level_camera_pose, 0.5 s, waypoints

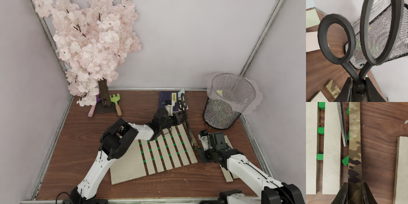R 279 846 393, -12 88 46, 97 0 26, 21. L 198 786 594, 86 15 49, 39 -81 -43, 22. Camera 888, 2 75 66, 100 -2 0
R570711348488588546597500526021 L549696398586515549539419457022

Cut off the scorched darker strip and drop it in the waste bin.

R570712348489588546597499525000 L553696394588515545537419455000
